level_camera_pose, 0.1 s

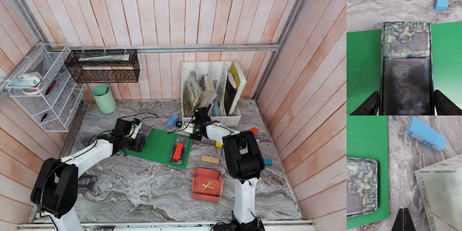R 78 845 571, -30 82 48, 27 -41 87, 0. L -209 811 489, 20 83 52, 93 0 -36, 75. Camera 889, -2 78 63, 100 2 0
R520711393470582548527459587000 L448703372520583552593500464075

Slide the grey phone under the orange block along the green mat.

R519714392471583548527459587000 L448703372520583552593500464058
